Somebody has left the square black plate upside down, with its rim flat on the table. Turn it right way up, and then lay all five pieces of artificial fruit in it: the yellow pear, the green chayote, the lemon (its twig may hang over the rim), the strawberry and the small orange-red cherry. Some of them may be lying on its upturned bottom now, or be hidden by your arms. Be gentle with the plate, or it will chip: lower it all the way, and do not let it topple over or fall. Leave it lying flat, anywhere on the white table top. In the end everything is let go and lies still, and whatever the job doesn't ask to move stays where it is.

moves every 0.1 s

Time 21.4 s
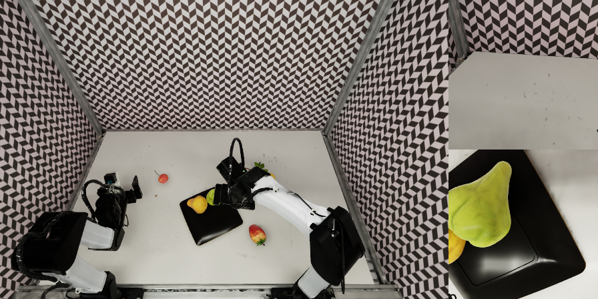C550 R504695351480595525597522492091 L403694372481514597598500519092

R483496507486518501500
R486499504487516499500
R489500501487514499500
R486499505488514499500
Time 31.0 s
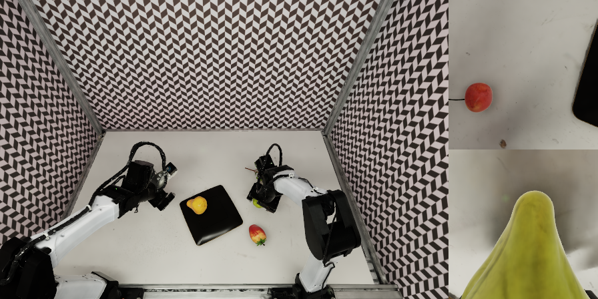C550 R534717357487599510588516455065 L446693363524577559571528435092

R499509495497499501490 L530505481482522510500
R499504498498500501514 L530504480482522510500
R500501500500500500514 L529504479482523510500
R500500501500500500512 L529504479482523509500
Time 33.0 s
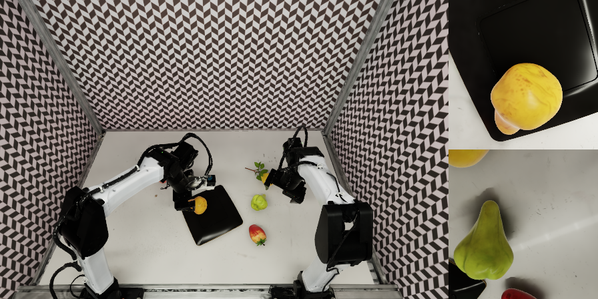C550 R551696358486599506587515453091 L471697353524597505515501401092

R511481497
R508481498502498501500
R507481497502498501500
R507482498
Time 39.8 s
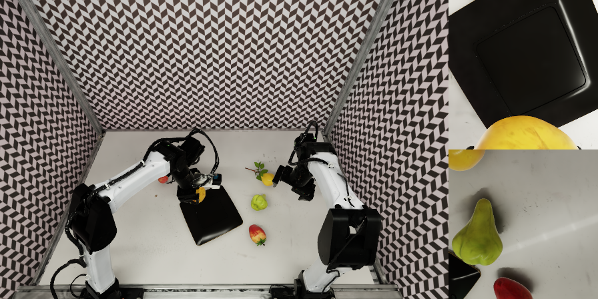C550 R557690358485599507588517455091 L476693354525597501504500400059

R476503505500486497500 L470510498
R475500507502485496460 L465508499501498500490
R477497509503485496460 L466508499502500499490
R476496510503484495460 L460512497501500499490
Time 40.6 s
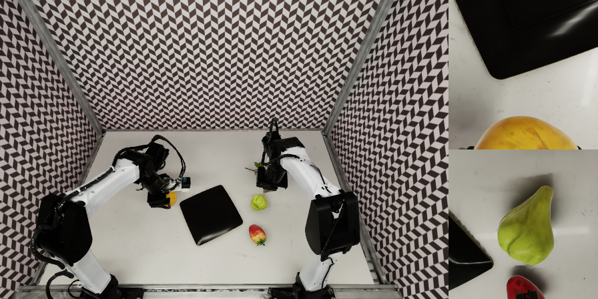C550 R537693361488599502599512489000 L448700352522597503516500401059

R484497505502488495500 L476514496501502498490
R481498504501486495500 L475518497501503498490
R476498506501483495500 L468524494500502498490
R470500506501480494500 L472531497
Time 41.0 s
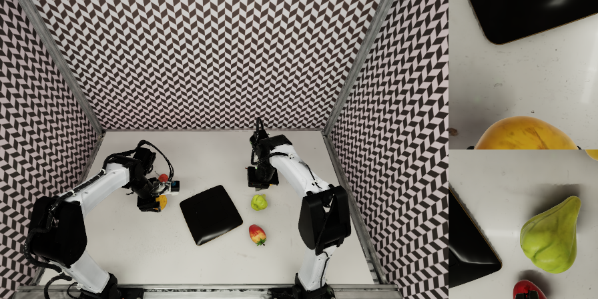C550 R530694362490599502599510502000 L439705351522597503517499402059

R468501505501478494500 L483538498502504498490
R476499504501482494500 L494531499502505497490
R474501504501481494500 L500530500502504497490
R473503504501479493500 L501530502501503497490
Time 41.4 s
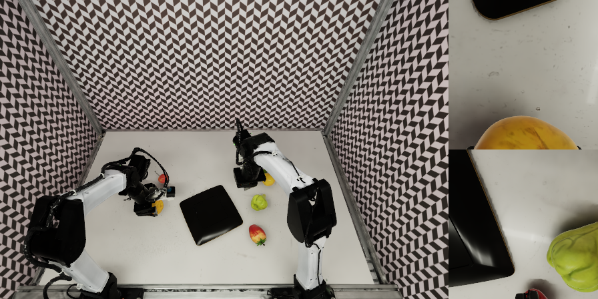C550 R519695364493600501597506524000 L435714351523597505517502401059

R474512505501476493500 L501526499499503498490
R477520502500474493500 L501519497498503499490
R489515501500482494500 L501511497
R496506504502489496500 L501509496
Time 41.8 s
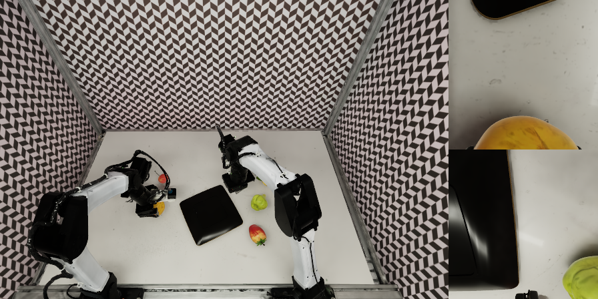C550 R512702364499600497590502544000 L435717352523597506516503401059

R499497505503495498500 L500509494498502499490
R499494505504497499500 L500509493497502499490
R499494504503498499500 L500509493497502499490
R498494504503499499500 L500506495
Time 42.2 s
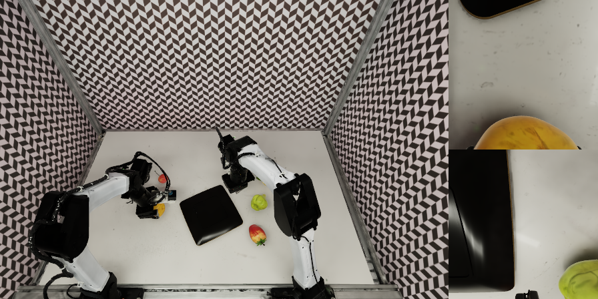C550 R512702365500600499588501547000 L435719351524597504514501401059

R498495503 L500503497499500499514
R499497501 L500501499500500499514
L500500500500500500513
hold
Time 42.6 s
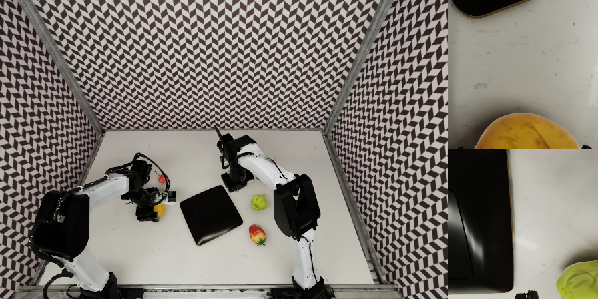C550 R512701365500600501588500547000 L435720351525597504514500401071

hold
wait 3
L501484500
L501469500
L506460500499494500520
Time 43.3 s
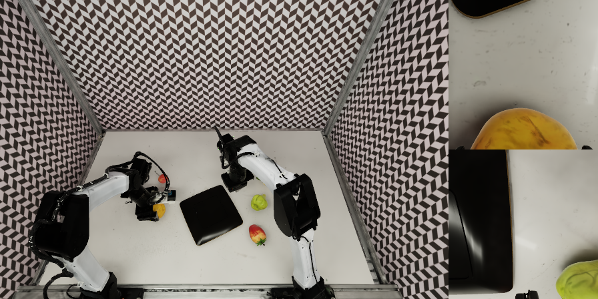C550 R512701366500600501588499547000 L435718350524597502514499401072

L510456499499488500520
L512464495497481500511
L513473491494476500500
L512479492493472501500
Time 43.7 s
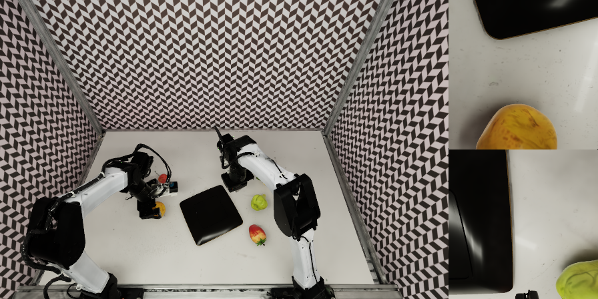C550 R512701366500600501588499547000 L439708350525597503529496404091

L512480495494470501500
L513480497496469501500
L514480498497469500500
L515481498497468500500
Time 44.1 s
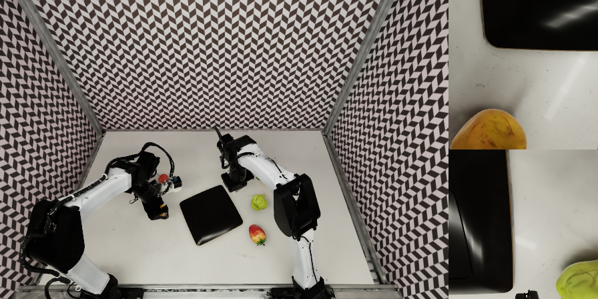C550 R512701366500600501588499547000 L444705348524597503552489415091

L515482500497468500500
L515483500498468500500
L515484501498468500500
L516484501498468499500
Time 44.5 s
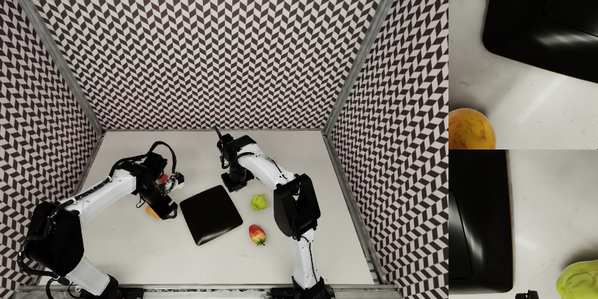C550 R512701365500600501588499547000 L449704346523597503573485433091

L516484502499468499500
L517483503499467499500
L517483503500467498500
L517482504500467498500
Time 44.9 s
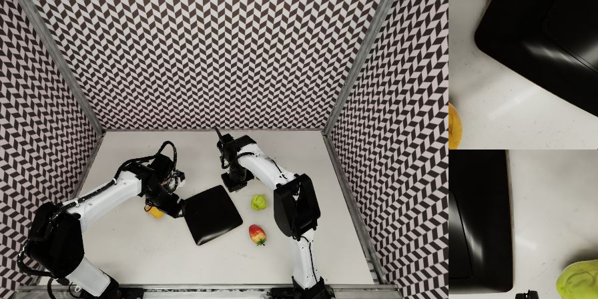C550 R512701365500600500588499547000 L454702343522597503588481457091

L517483504500467497500
L518483505500468497500
L518484505500468497500
L518484506501468496500
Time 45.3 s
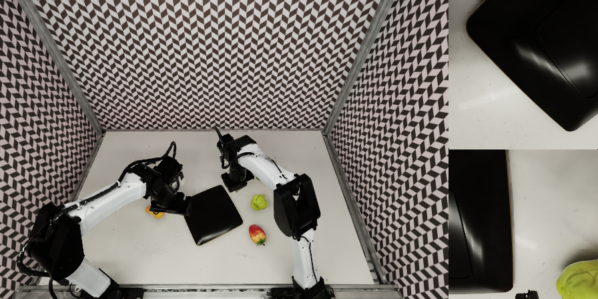C550 R512701365500600500588499547000 L460701341523597504596478484091

L519485506501468496500
L519486506500468496500
L519485506500468496500
L514487508502475497500
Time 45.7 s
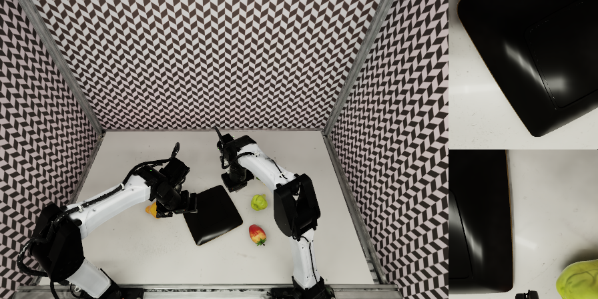C550 R512701365500600500588499547000 L465700340524597506596476510091

L512491508502477497500
L511494507501478497500
L512495507501479497500
L509495507502484498500
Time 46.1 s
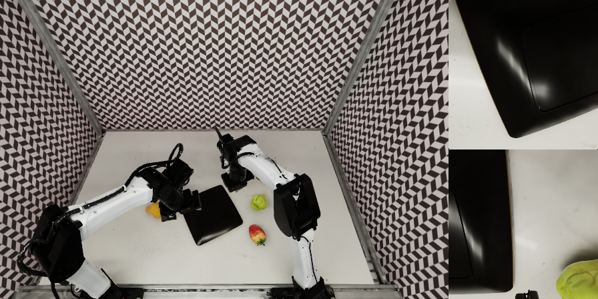C550 R512701365500600500588499547000 L469699340525596508592474528091

L505499507502485498500
L503502508502485499500
L501505507501484499500
L500508505500484499500
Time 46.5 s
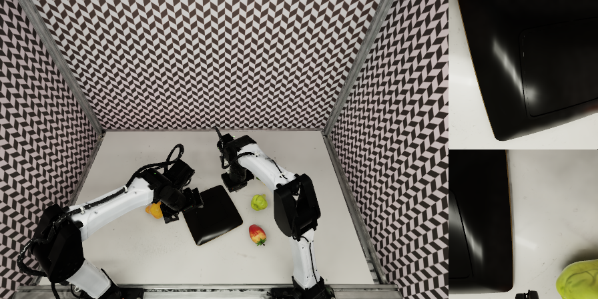C550 R512701365500600501588499547000 L470699341526596510588472538091

L500506504501488500500
L500503504502492500500
L500500505503495501500
L500500504503496501500
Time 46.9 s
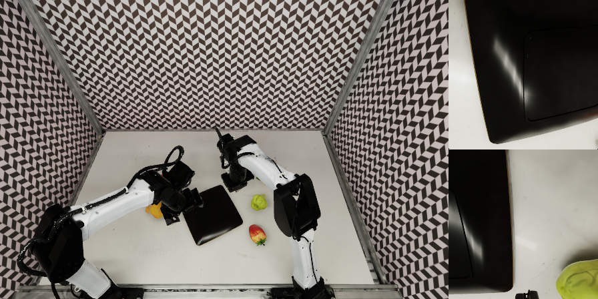C550 R512701365500600501588499547000 L470701341527596511584471545091

L499500503503497501500
L499500503503497501500
L498500503502498501500
L499498503
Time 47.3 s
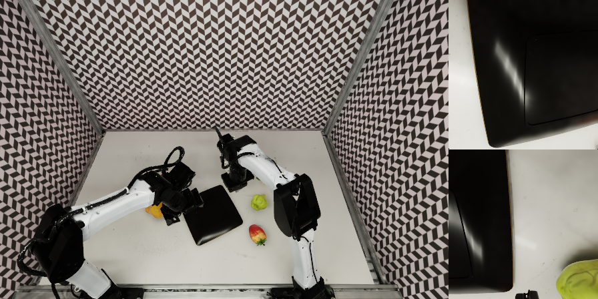C550 R512701365500600501588499547000 L470701341526596512584472547091

L499498502
L500498501
L500498501
hold
L500498500
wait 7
R499515500 L503512502
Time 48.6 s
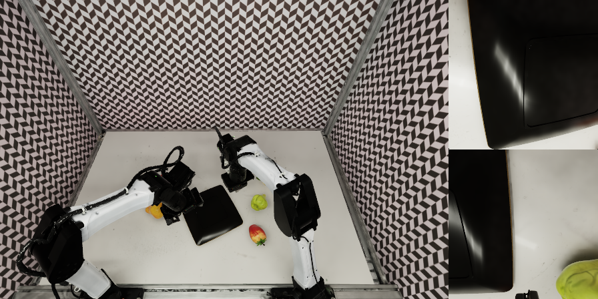C550 R512701365500600500588499547000 L470701342525596514583471547091

R499530499500501500500 L506525504500502500500
R498532500 L506529505
R495533505502501502500 L505535504
R492529510504501503500 L505533504
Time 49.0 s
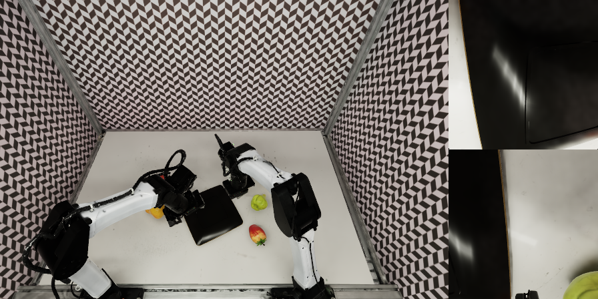C550 R513710363502600498589499546000 L471707343526596514583471547091

R493530509504501502500 L504531503
R494528508503501501500 L504527503
R494526508 L503523503
R494524507 L503521502
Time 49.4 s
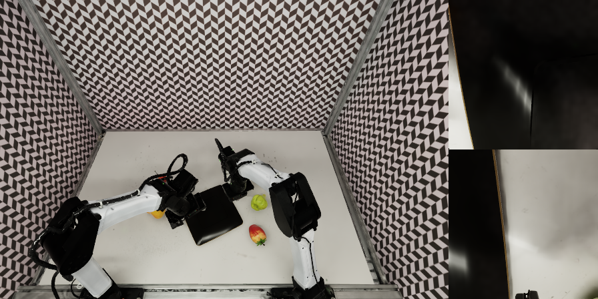C550 R513715364500600501589499546000 L471713343526595514583470547091

R495524506 L502520501
R497525504 L501519499499503501500
R497525503 L500519499498502502500
R498525502 L499519499498502502500
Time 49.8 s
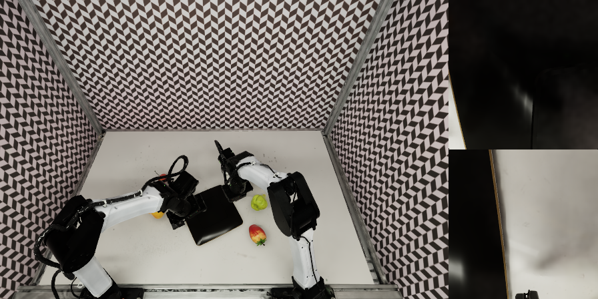C550 R512718364500600502589499545000 L472716344527595515583470546091

R498524502 L499519498498502502500
R498522502 L499517497498502502500
R498519502 L499514497
R498516502 L499512498
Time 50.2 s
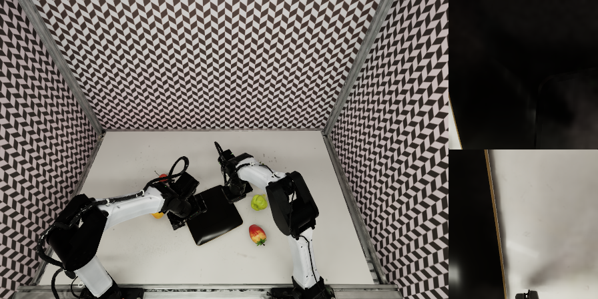C550 R512720365499600502589499546000 L472717344527595515584470546091

R498515501 L499512498
R499515500 L499512497
R499513500 L498510497
R499508500 L498506498
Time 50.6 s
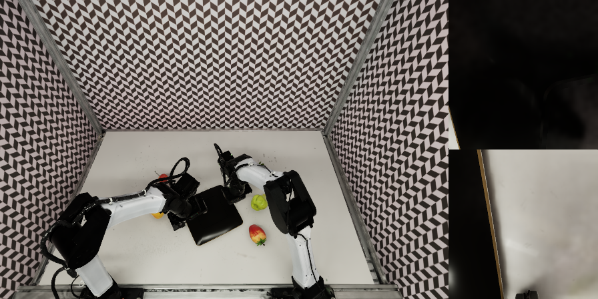C550 R512722365500600501589499545000 L472719344526596514584471545091

R499505500 L498505498
R499505500 L499505498
R499505500 L499505498
R499505500 L499505498
R499505500 L498505498
R499505500 L498505498
R500505499 L498505498
R500505499 L499505498
R500505499 L499505498
R500505499 L499505498
R498502498 L501503500
R496500498 L504501502
R495500497 L507501503
R493500497 L509501504
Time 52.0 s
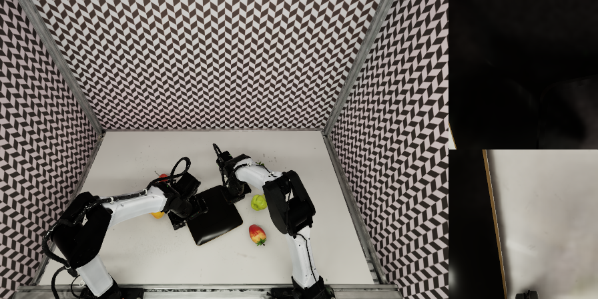C550 R511722365501600502589498545000 L473719344525596513584471545091

R494500498 L509501504
R495500498 L509501503
R497500498 L509501504
R498500498 L510500504
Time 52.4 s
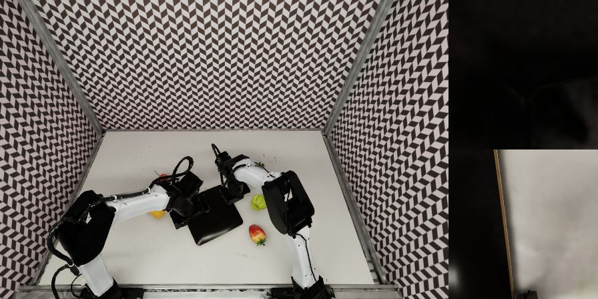C550 R510722365502600502589498545000 L474719345524596513585473545091

R498500498 L509500504
R498500498 L507500504
R498500498 L506500503
R498500499 L506500503
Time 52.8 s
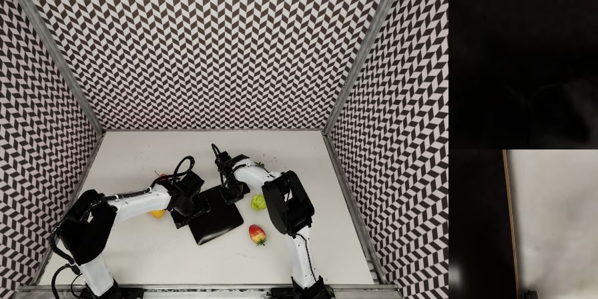C550 R510722365502600502589498545000 L474719345524596512585473545091

R498500499 L506500503
R498500499 L506500503
R498500499 L506500503
R498500499 L505499503
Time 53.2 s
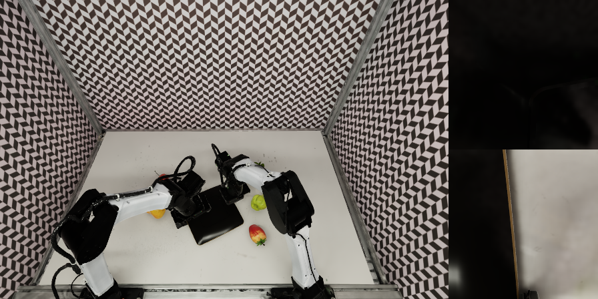C550 R510722365502600502589498545000 L474719345523597512585474545091

R498500499 L505499503501500497500
R498500499 L506499503501500497500
R498500499 L506499503501500497500
R498500499 L505499502501500497500
R498500499 L505499503501500497500
R498500499 L505499503501500497500
R496500498 L506499503501500497500
R494500497 L506499503501500497500
R494500497 L507499503501500497500
R494500497 L507499503501500497500
R494500497 L507500503501500497500
R494500497 L507499503501500497500
R494500497 L507499503501500497500
R494500497 L507499503501500497500
R494500497 L507499503501500497500
R494500497 L507499503501500497500
R494500497 L507500503501500497500
R494500497 L507499503501500497500
R494500497 L507499503501500497500
R494500497 L507499503501500497500
R494500497 L507499503501500497500
R494500497 L507499503501500497500
R494500497 L507499503501500497500
R494500497 L507499503501500497500
R494500497 L507499503501500497500
R494500497 L508500504501500497500
R494500497 L509500504501500497500
R494500497 L510499505502500497500
R494500497 L510497505502500497500
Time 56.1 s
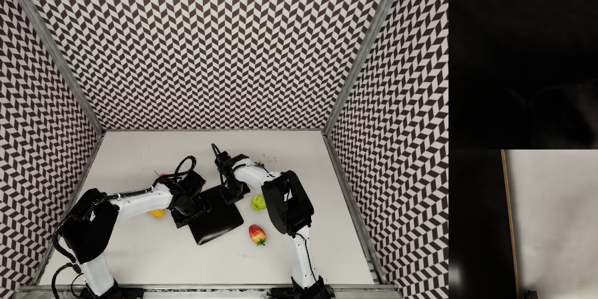C550 R510722365502600502589498545000 L474719345522597511586475545091

R494500497 L511494505502500496500
R494500497 L510491505502500496500
R494500497 L511488505502500496500
R494500497 L510486505502500496500
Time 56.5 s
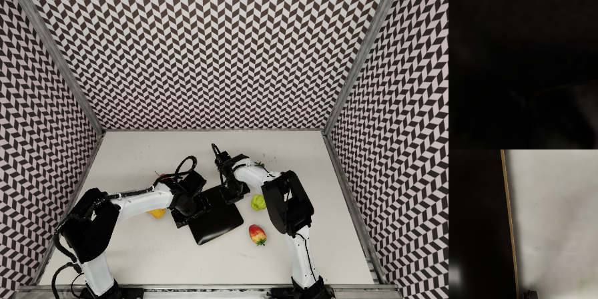C550 R510722365502600502589498545000 L474720345521597511586476546091

R494500497 L510484505502500495500
R494500497 L510483505503500495500
R495500497 L510483506503500495500
R496500498 L511483507504500494500
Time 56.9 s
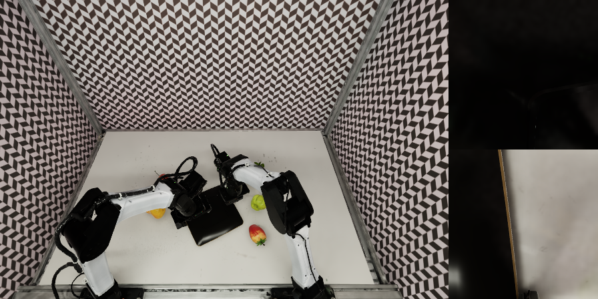C550 R510722364502600502589498545000 L474720344520598509586478546091

R497500498 L511482508504500494500
R498500499 L512482509504501494500
R498500499 L512482509505501494500
R498500499 L512483509505501494500
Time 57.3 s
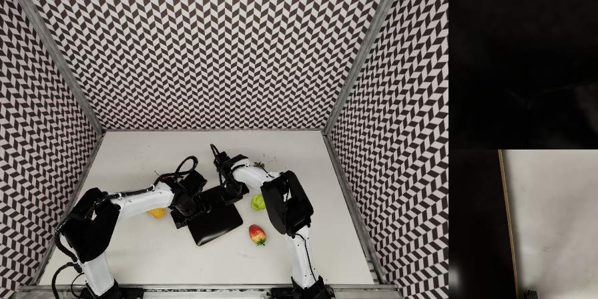C550 R510722364502600502589498545000 L474719344519598509586479547092

R498500499 L512485509505501493500
R498500499 L511486508505501494500
R498500499 L511486508505501494500
R498500499 L511487508504501494500
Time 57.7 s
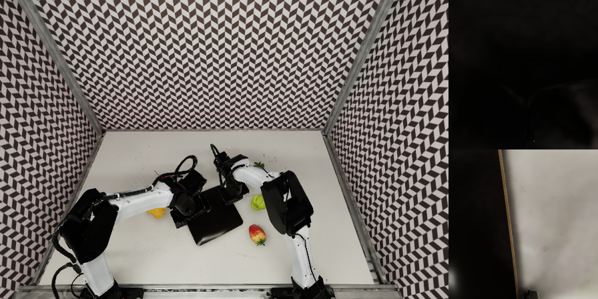C550 R510722364502600502589498545000 L474718344520598509586478547092

R498500499 L511490508504501494500
R498500499 L511493508504501495500
R498500499 L511494508504500495500
R498500499 L511494508504500495500
R498500499 L511494508504501495500
R498500499 L511494508504501495500
R498500499 L511494508504500495500
R498500499 L511494508504500495500
R498500499 L511494508504500495500
R498500499 L511494508504501495500
R498500499 L511494508504501495500
R498500499 L513493509505501493500
R498500499 L516492511505500491500
R498500499 L516491511507500489500
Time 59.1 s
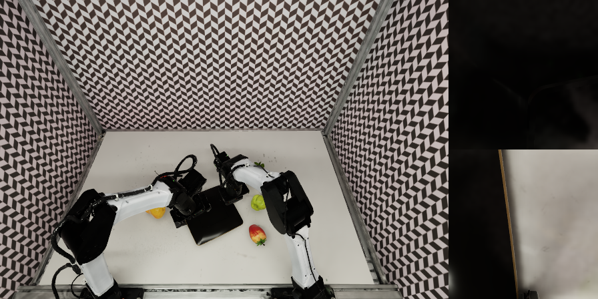C550 R510722364502600502589498545000 L474717344520597510586478546092

R498500499 L517491511508501486500
R498500499 L516490510509501484500
R498500498 L515492510509501482500
R497500498 L515492510509501482500
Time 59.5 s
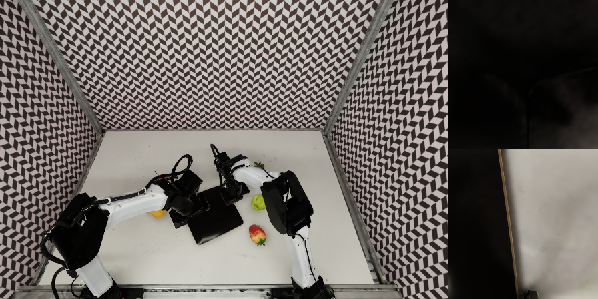C550 R510722364502600502589497545000 L474715344527595514584470546092

R497500498 L515493510509501482500
R497500498 L514492510510501482500
R497500498 L514491510510501481500
R497500498 L513489510510501481500
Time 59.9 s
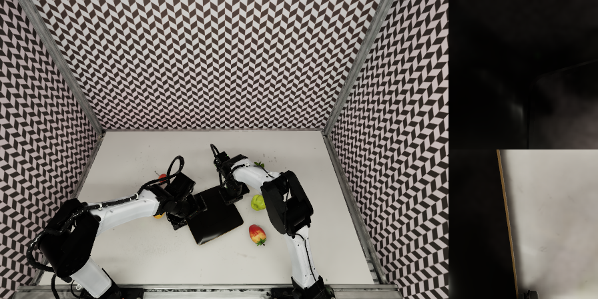C550 R510722364502600502589497545000 L474714344536591519580459545092

R497500498 L513488510511502480500
R497500498 L512486510512502479500
R497500498 L512484510513502477500
R497500498 L512481509514502475500
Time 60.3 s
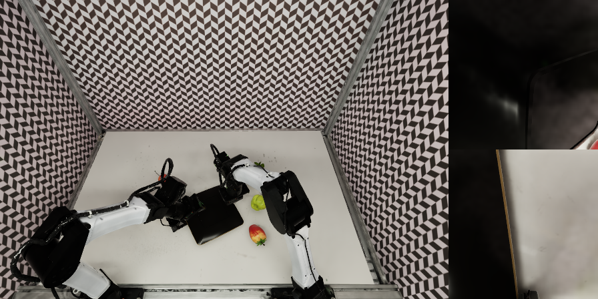C550 R510722364503600502589497545000 L473713344546585524574448543092

R497500498 L511479509516502473500
R497500498 L509476509517502471500
R497500498 L504478507516501471500
R497500498 L500484504513500477481
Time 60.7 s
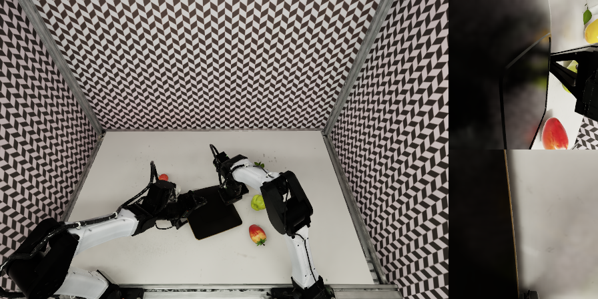C550 R508722364501600501589499546000 L478703346571560537553420527088

L492498498507499484481
R505500501 L491504494502499489472
R507500502 L489507493499498492481
R516495507 L491505495498497493472
